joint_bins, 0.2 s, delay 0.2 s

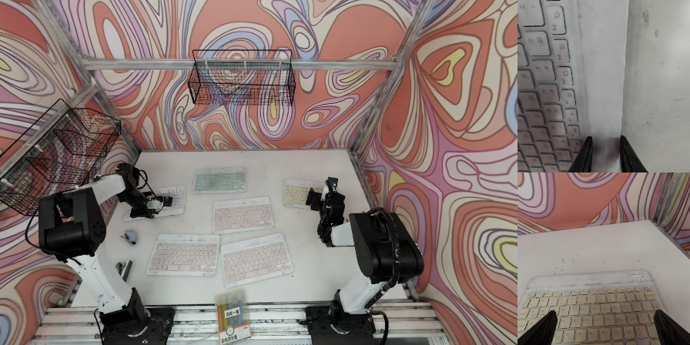R joints 0 100 28 52 8 6, 423 -323 84, 93 -13 -35, -16 -99 -5, 93. L joints 14 116 78 -49 5 97, 369 381 18, 6 -7 -100, -99 -13 -5, 26. Camera -53 -58 797, 63 -1 -78, -1 -100 0

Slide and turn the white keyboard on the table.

128 128 128 128 128 128 255 128 127 127 128 128 128 52
